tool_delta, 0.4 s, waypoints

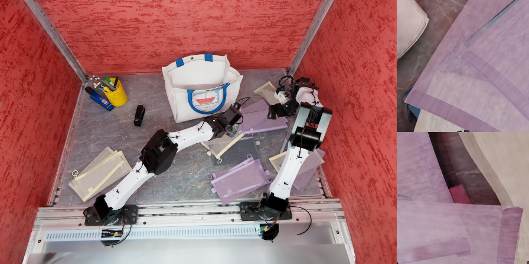R 386 908 565, -18 97 17, 97 14 18, 92. L 151 915 521, 36 76 53, 83 0 -56, 2. Camera 934, -1 88 47, 100 1 0

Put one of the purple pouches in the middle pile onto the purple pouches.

R492460517501498500501 L495500502500497502499
